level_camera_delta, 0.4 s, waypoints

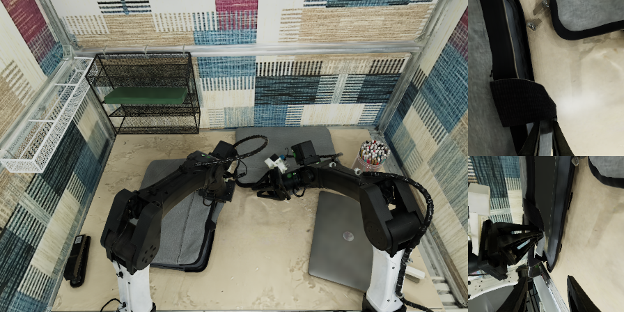R 58 758 489, -91 41 -5, 41 91 0, 40. L -60 787 484, 10 97 22, 97 -4 -26, 14. Camera 876, -2 77 64, 100 3 0

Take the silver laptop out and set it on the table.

R475510486499505497501 L471428497501494489486
